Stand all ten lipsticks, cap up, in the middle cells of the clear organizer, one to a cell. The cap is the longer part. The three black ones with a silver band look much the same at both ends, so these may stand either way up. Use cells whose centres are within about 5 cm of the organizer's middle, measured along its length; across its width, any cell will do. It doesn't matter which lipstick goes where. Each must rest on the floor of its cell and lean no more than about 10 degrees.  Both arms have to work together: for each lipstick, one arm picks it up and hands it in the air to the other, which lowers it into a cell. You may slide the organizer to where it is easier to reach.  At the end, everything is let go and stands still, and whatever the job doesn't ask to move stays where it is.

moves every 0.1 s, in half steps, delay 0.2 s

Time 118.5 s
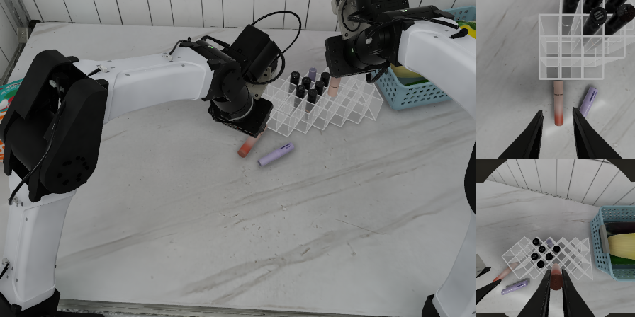C555 R547644403486577562598500522019 L507670387523591535585498448042

R501514508500500498500 L504564502
R501520508498500498500 L504550502
R501526508 L502544502
R501530508496500498500 L500538502
R499530508 L498538500
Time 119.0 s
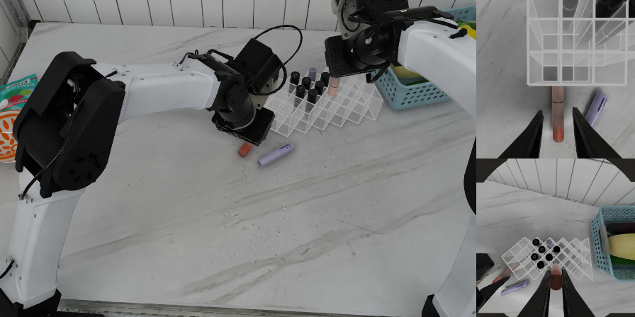C555 R547645403486578561598500522019 L508676387523591535585498448042

R499536508494500498500 L498536498496498504500
R499540508494500496500 L496536498496498506500
R501548508492500497500 L496536496494498506500
R501558508490500497500 L496536496494498506500
R502570506492500499500 L496530496496500504500
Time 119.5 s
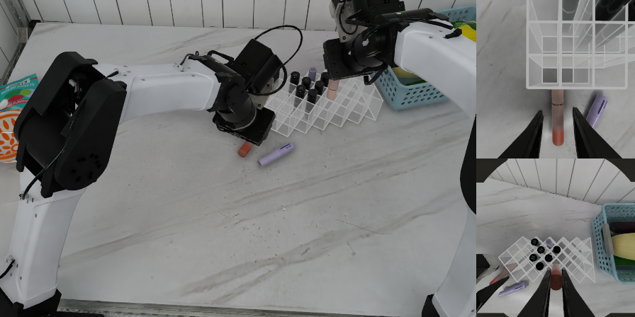C555 R546647404486578561598500522019 L508677388523591535586498448042

R500564504498500500500 L498516498
R500558502504500502500 L502500500500500500469
R500558502506500504500 L502496502502500500469
R500550504 L502496502500500500483
R500538504504500502490 L500498502500500500493
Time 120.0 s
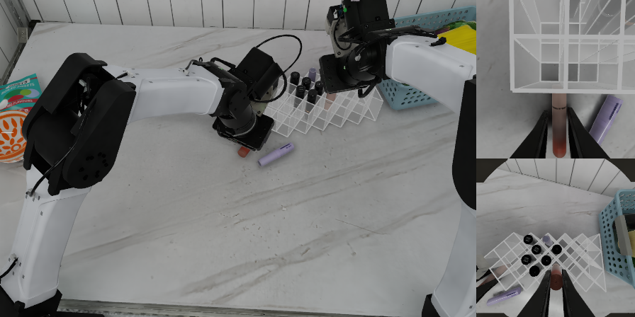C555 R546659403487580559598500522019 L508681387521592534586499449018

R500524504 L500498502500500500493
R500518504502500502504 L500498502500500500493
R500514504
R500514504
R502516502
